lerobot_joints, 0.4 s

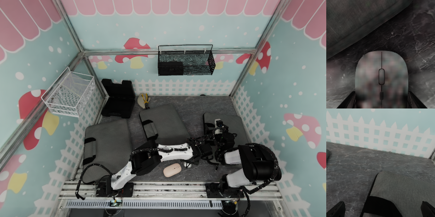R joints -2 88 11 67 -4 -8, 362 -298 119, 98 6 -17, 9 -99 14, 92. L joints -73 131 101 -54 -12 -58, 174 -123 21, 25 -4 -97, -21 -98 -2, 58. Camera -124 34 883, 63 1 -77, 1 -100 0
{"right_j1.pos": -1.9, "right_j2.pos": 87.6, "right_j3.pos": 11.0, "right_j4.pos": 66.8, "right_j5.pos": -4.4, "right_j6.pos": -7.5, "right_grip.pos": 100, "left_j1.pos": -73.0, "left_j2.pos": 130.5, "left_j3.pos": 101.5, "left_j4.pos": -54.4, "left_j5.pos": -12.3, "left_j6.pos": -58.1, "left_grip.pos": 63}

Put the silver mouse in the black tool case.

{"right_j1.pos": -1.9, "right_j2.pos": 87.6, "right_j3.pos": 11.0, "right_j4.pos": 66.8, "right_j5.pos": -4.4, "right_j6.pos": -7.5, "right_grip.pos": 100, "left_j1.pos": -72.9, "left_j2.pos": 129.2, "left_j3.pos": 104.2, "left_j4.pos": -58.2, "left_j5.pos": -12.4, "left_j6.pos": -58.3, "left_grip.pos": 50}
